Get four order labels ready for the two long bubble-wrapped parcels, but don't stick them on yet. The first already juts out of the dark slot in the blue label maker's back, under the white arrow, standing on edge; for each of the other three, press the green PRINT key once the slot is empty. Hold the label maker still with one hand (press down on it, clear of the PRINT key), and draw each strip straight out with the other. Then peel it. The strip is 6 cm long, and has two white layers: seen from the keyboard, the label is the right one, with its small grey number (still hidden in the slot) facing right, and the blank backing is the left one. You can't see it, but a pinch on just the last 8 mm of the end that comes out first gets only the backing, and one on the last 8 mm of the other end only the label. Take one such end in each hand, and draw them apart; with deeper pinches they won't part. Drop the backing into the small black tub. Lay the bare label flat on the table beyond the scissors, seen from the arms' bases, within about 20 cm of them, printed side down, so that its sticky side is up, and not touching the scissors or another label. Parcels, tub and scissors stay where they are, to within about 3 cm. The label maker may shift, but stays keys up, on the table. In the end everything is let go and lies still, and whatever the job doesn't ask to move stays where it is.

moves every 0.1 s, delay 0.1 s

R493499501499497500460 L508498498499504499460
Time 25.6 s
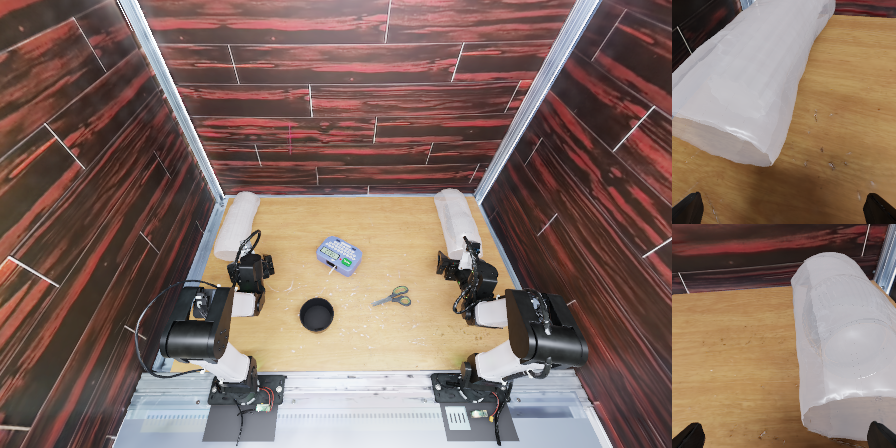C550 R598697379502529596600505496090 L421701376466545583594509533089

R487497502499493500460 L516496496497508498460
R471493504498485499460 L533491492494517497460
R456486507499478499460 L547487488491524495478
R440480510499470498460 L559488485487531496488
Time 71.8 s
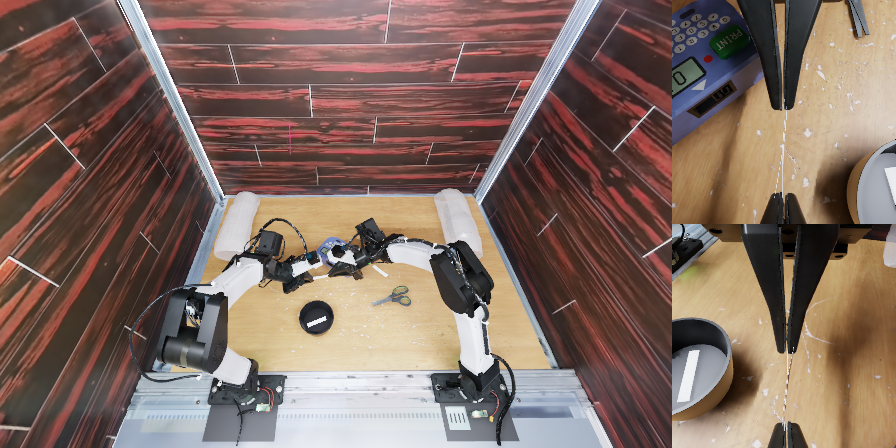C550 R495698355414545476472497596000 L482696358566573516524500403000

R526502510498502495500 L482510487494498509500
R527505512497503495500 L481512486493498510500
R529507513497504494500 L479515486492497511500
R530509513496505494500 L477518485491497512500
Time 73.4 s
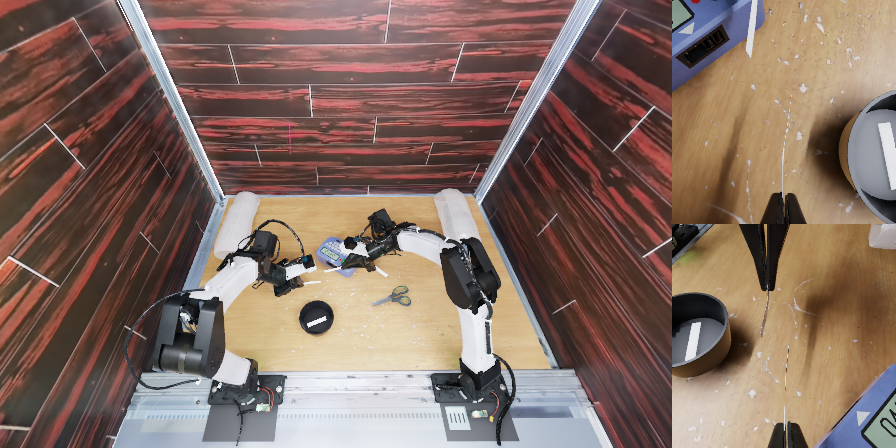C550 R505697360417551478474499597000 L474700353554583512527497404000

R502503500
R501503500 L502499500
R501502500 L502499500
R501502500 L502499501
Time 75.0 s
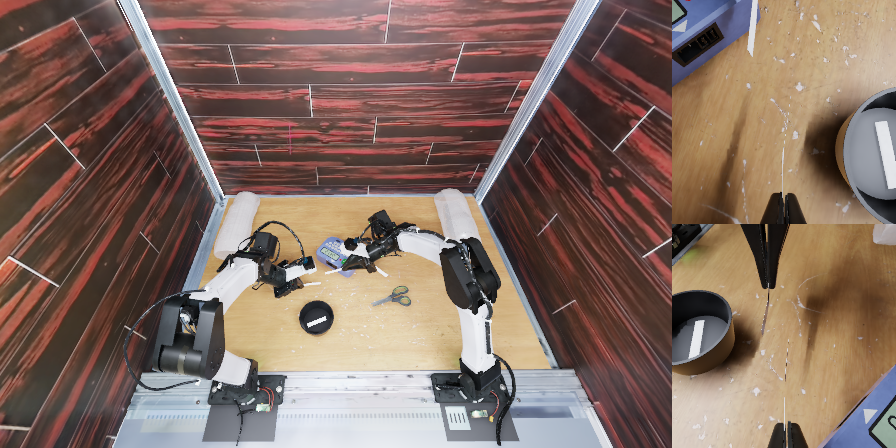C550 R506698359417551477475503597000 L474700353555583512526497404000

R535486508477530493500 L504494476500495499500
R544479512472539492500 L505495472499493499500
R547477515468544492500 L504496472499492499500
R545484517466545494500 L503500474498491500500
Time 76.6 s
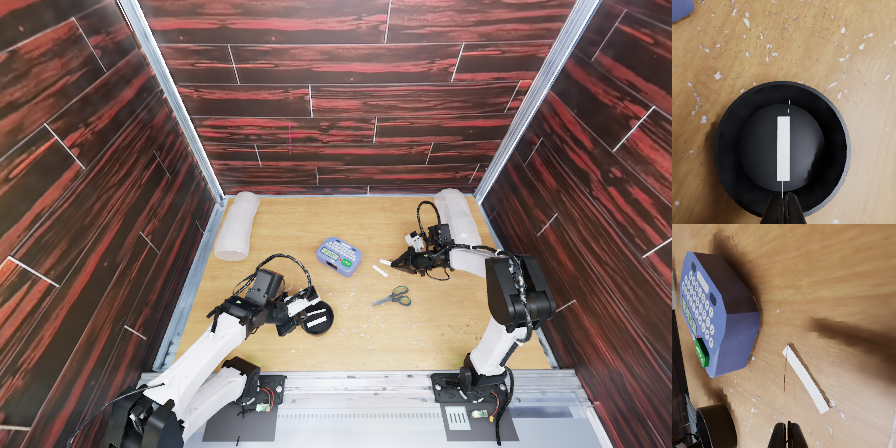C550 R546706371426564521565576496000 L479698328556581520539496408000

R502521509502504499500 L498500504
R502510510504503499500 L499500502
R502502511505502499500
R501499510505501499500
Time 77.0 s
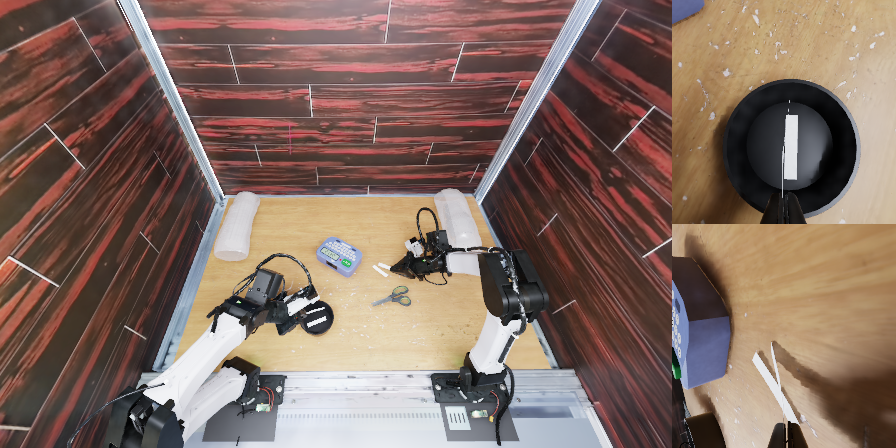C550 R546712371426564521564576493000 L478698329554581523541498409000

R501500508504501499500
R501500507503501499500
R502501507503501499500
R501501506
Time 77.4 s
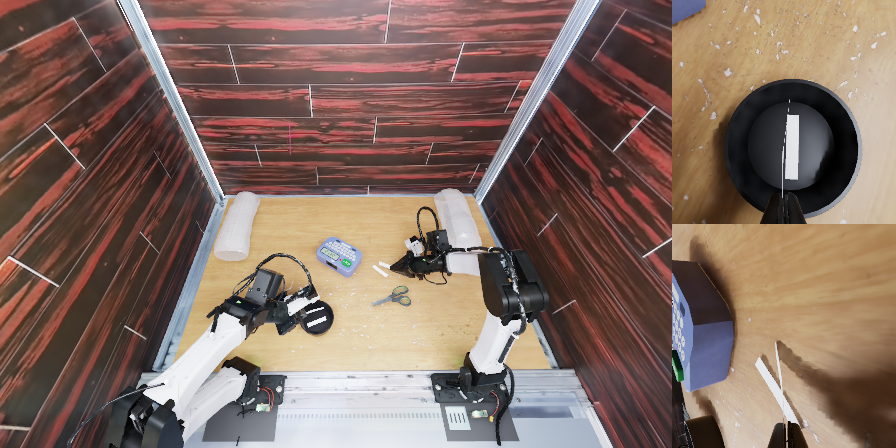C550 R546712372426564523564576494000 L478698330554581523541498409000

R501501504
R501500503
R501499502
hold
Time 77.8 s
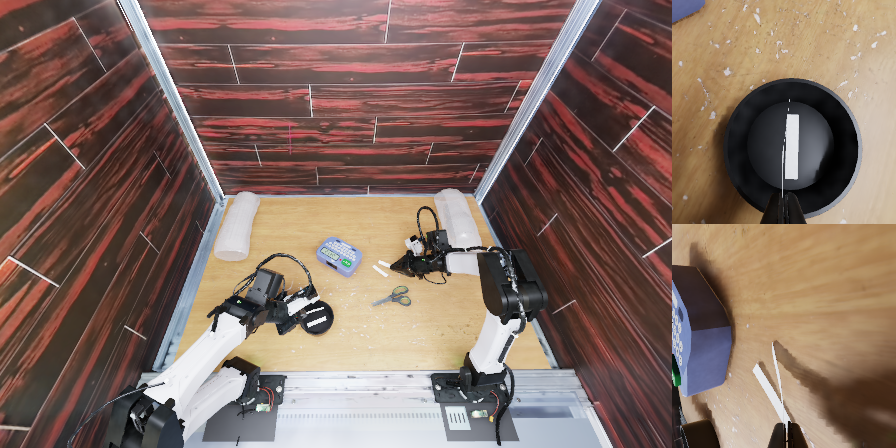C550 R547712373427564524565576495000 L478698330554581522541498409000

hold
hold
R500499501500500500515 L500500500500501500518
R500499501500500500515 L500500500500501500518
R500499501500500500512 L500500500500501500513
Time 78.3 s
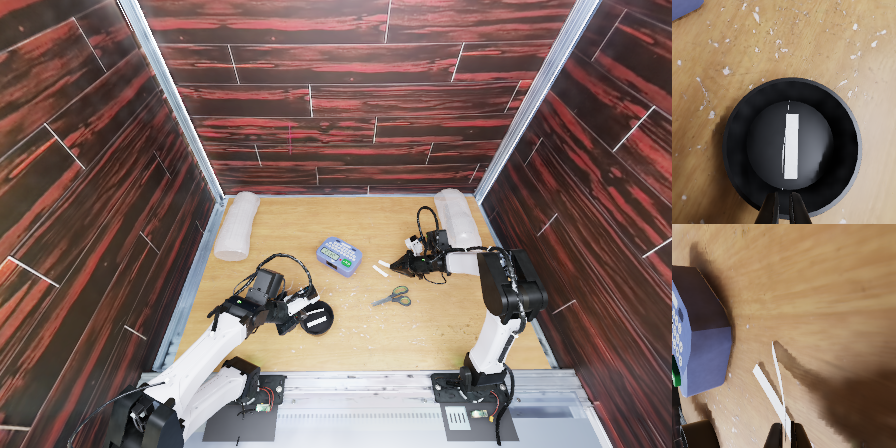C550 R547713373427564524565576495014 L478699329553582522541498409017

hold
hold
hold
R505499499
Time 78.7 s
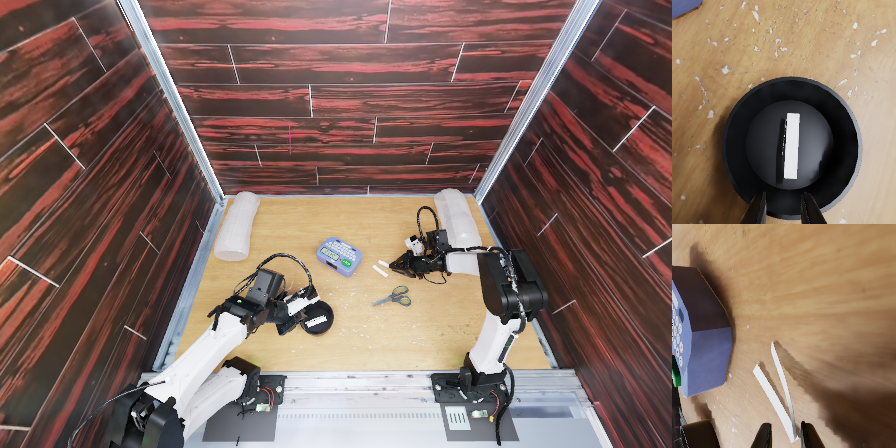C550 R547712373427564524565576495015 L478699329553582522541497409017

R510499496
R515498493
R517496490
R508488488505492499500
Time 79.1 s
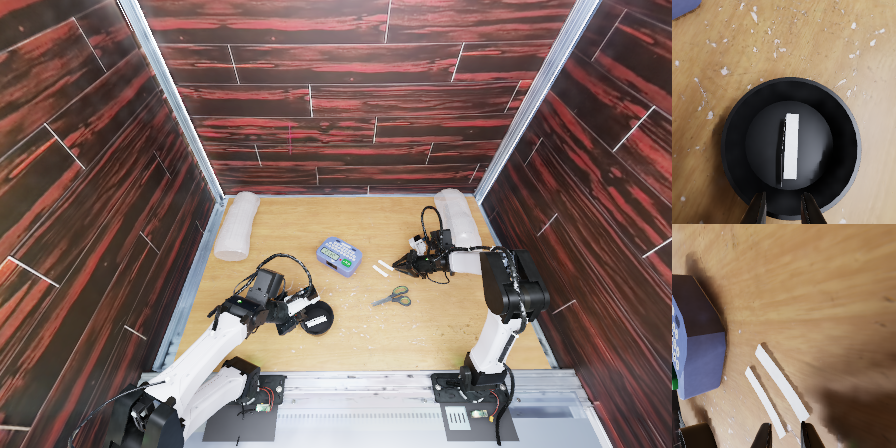C550 R551713374428565526566575493015 L478699329554582522540498409017

R498480487511486498500
R484468488522474496500
R476457492531465494500
R467454494538459493500
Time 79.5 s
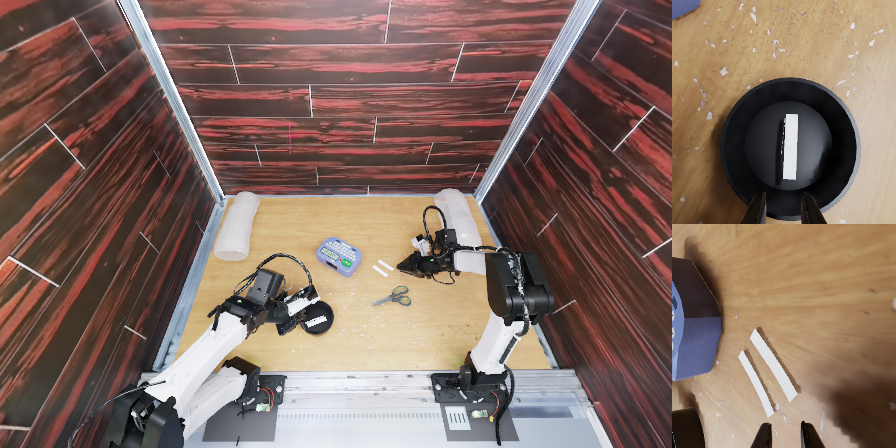C550 R552709372428566523569571513015 L478699329554582521540498408017

R463457491539457493500
R457465489538457494485 L502499506500498499510
R452471489537458494485 L503498512500496499510
R441476492538458495500 L507496525501493498505
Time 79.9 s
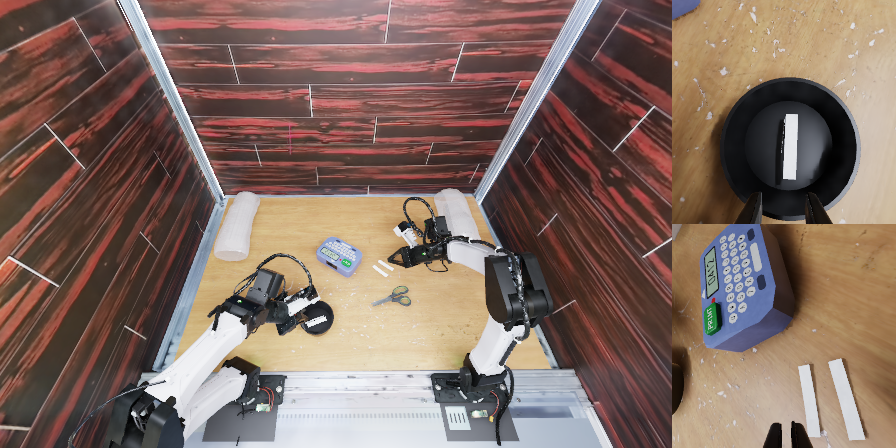C550 R542700372425564518560554559002 L478699329554582521540497409024

R434483494539458496500 L510493538502490497500
R433493497536462496500 L513491550504486496500
R435501499534465496500 L514490556506484496500
R448506502529473497500 L512491555508483496500
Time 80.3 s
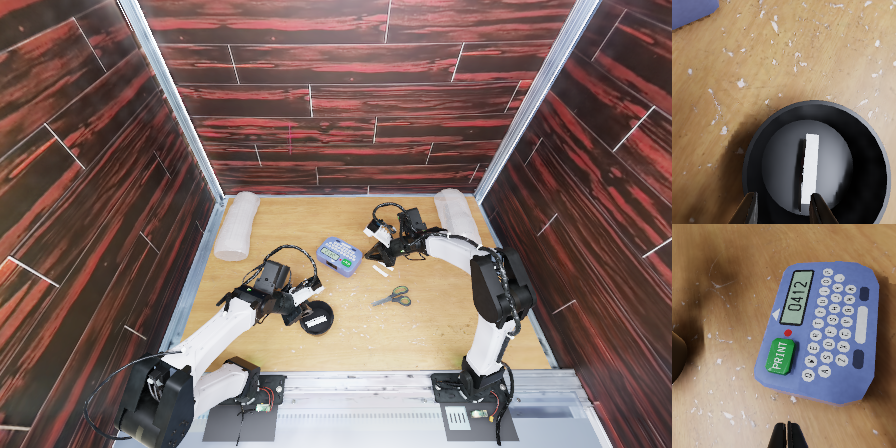C550 R521696371421561509529524593000 L480701337553582522546493412027

R458507504524479499500 L511492554508483496500
R476512503516488500500 L509496547508484496500
R487515503510493500500 L508499543507484496500
R495518501506497500500 L507502540507484496500
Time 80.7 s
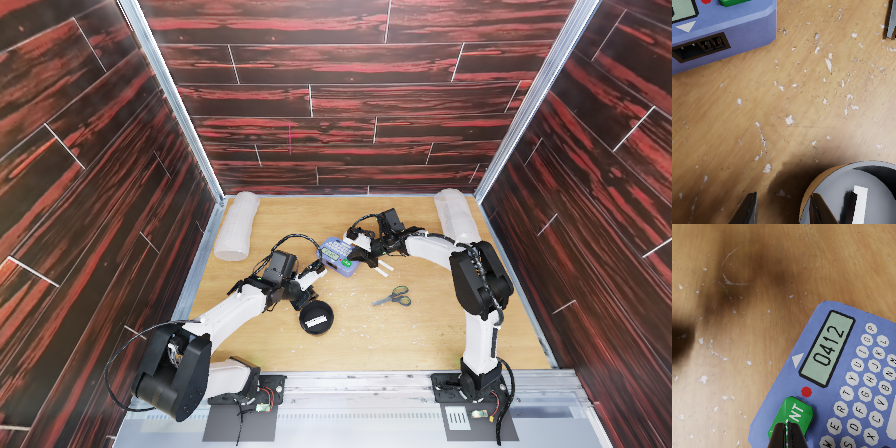C550 R510700371421561505510504599000 L483702350551580531558494418027

R498521498503498500500 L507504540507484497500
R505535490497499496500 L507506539508484497500
R511546484492500492500 L506506538508484497500
R516550481489502488500 L505505535508485497500
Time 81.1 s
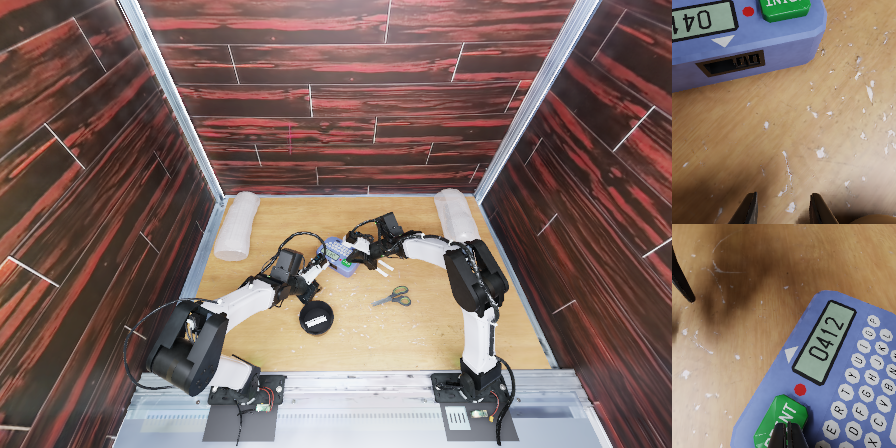C550 R510706372422562506509501600000 L485707359548578539568495426027

R519552477486503485500 L504504532507486497500
R519551476486503485500 L503502526506488497500
R519550477486503485500 L502500522506490498500
R516532480490502489500 L500496517506492498500
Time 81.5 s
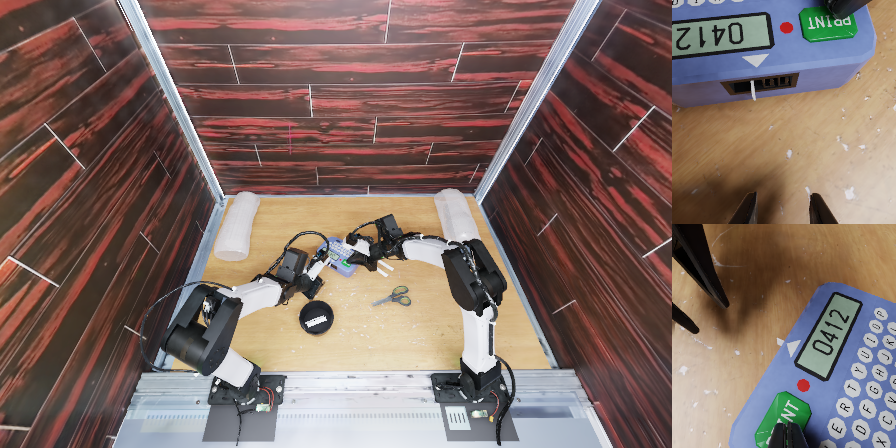C550 R510706372421561506508501600000 L485710364546577545573496432027

R512514483494500492500 L500495514505494499500
R506495490498499497500 L500496512504495499500
R500476497502498502500 L501499512503496500500
R494478508501498505500 L503501514503496500500
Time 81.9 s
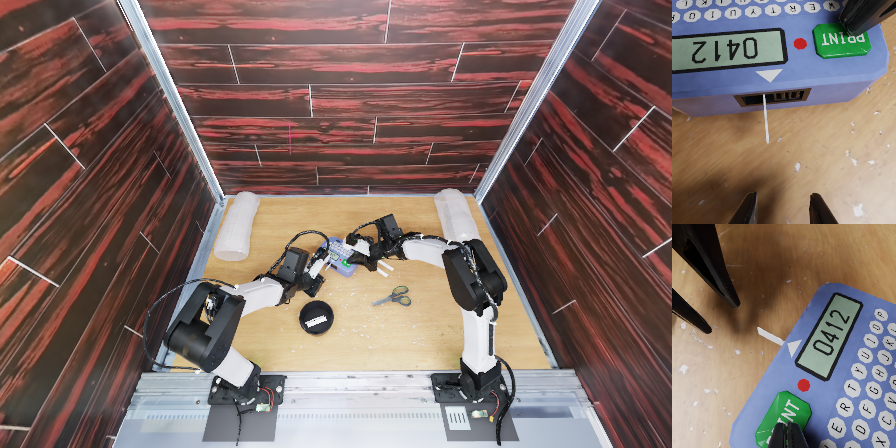C550 R510706372421562506508500600000 L486710366545575548575497434027

R488485518501497507500 L505501517503496500500
R483495528500495509500 L507499520503496499500
R481509530498493509500 L508498521504496499500
R484515522496492507500 L506497519504497499500
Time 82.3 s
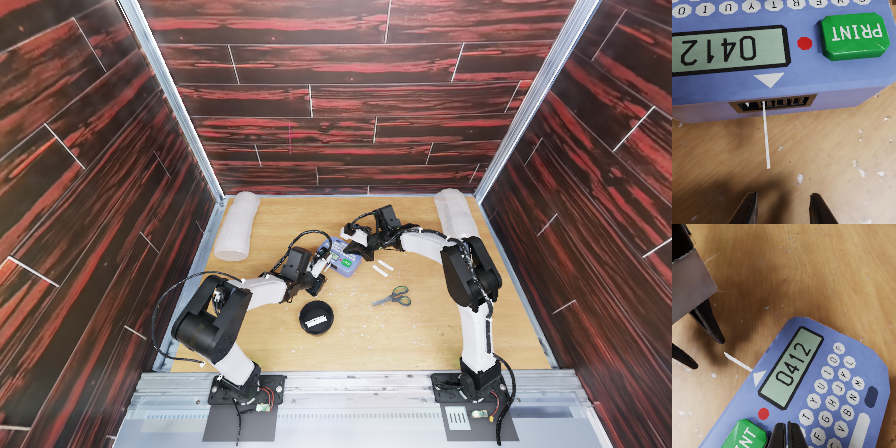C550 R506701381418557508507496600000 L487712368545576547575496434027

R487512513496492506500 L505497516504497499500
R492502501497494505500 L503496513504497499500
R495497495498495504500 L502495512504497499500
R497497492498496503500 L501494511504497499500
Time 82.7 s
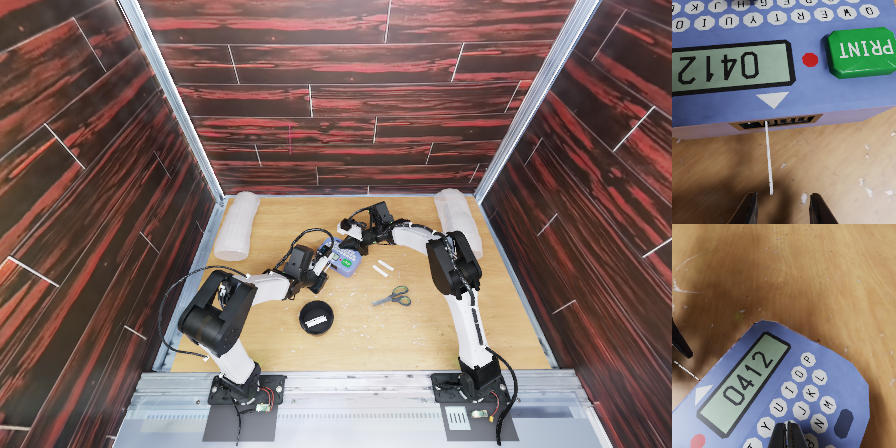C550 R503706388416554504503498600000 L488713370545576547575496434027

R498497492498497502500 L501495510503497500500
R498497493498497502500 L501495510503497500500
R498498493498497502500 L500495509503497500500
R498498494498497502500 L500497507502497500500
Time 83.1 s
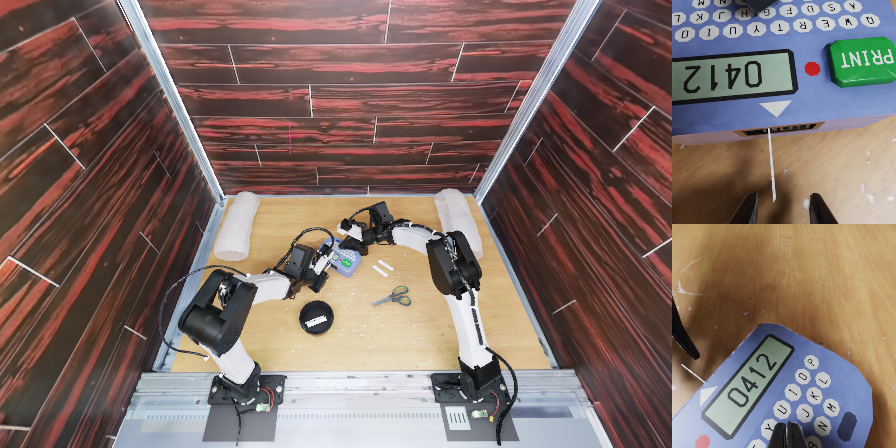C550 R502706387415553502502499600000 L489712371545575548575497434027

R499498495 L500498505502497500500
R499499497 L500499503
hold
hold
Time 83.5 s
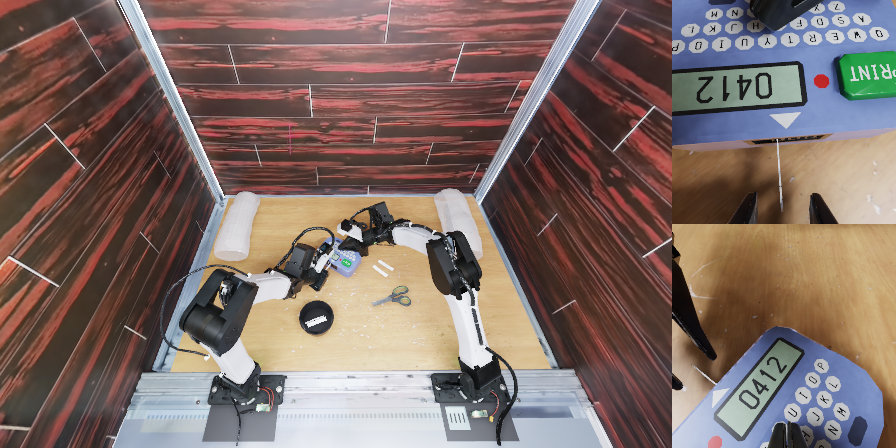C550 R502705386414552500500500600000 L489711373543574551577498436027

hold
hold
hold
R500504501 L500501499499501500472
R500509500 L500501499499501500472
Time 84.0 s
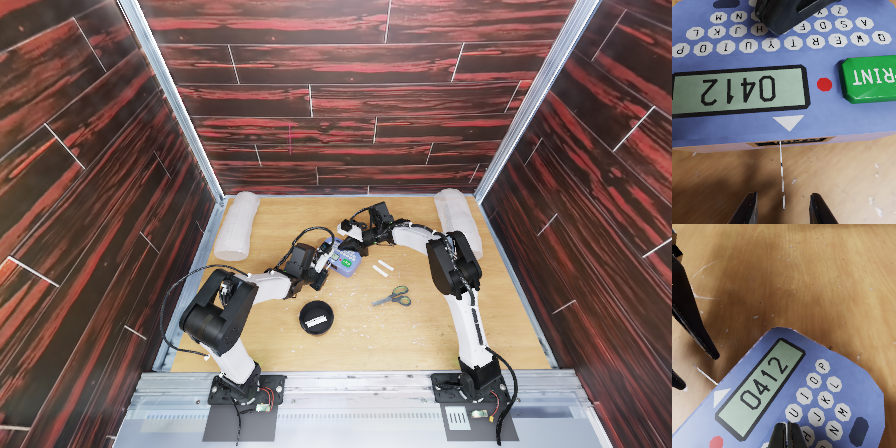C550 R502705385414551500500500600000 L489711373543574551577499437009

R507528496496502494500 L500500499499501500490
R514549492491504488500
R521564488487506483500
R527574484484508479500
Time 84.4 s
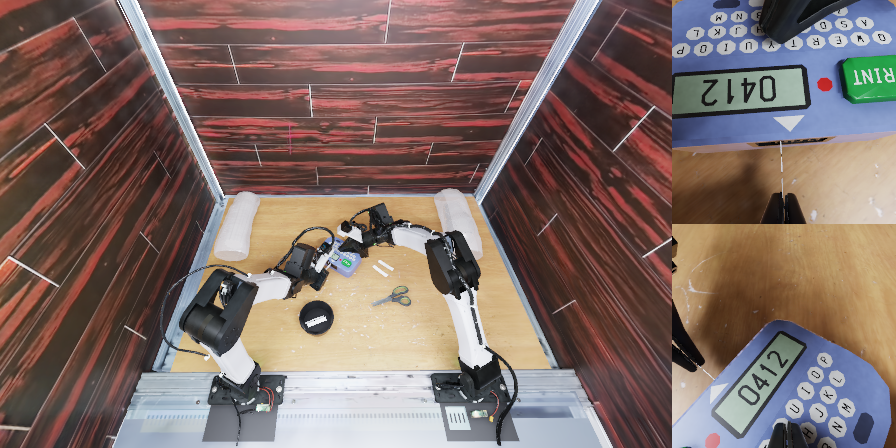C550 R502707385414552499499501600000 L489711373543574551577499437000

R526573484484508479500 L499501497
R526572484484508479500 L498502495
R526572484484508479500 L496503490
R526572484484508479500 L493504486
R526572484484508479500 L489505480
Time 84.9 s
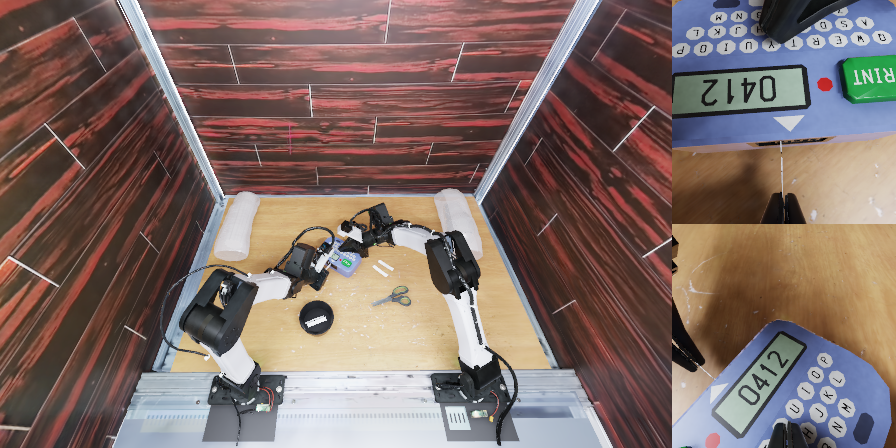C550 R502707385414552499499501600000 L488711373543574552577499437000

R526572484484508479500 L485505475
R526572484485508479500 L483505472
R526572484485508479500 L482506472
R526572484485508479500 L482504474
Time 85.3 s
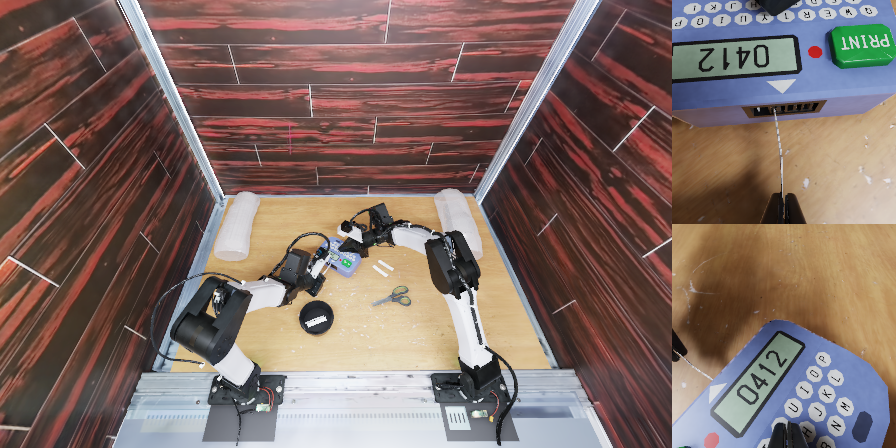C550 R502707385414552499499501600000 L485712366545573551577498436000

R526572484485508479500 L483502476
R520555489489506485500 L485493480
R514539494493504490500 L486486482
R506516498498502496500 L487484485500506501500
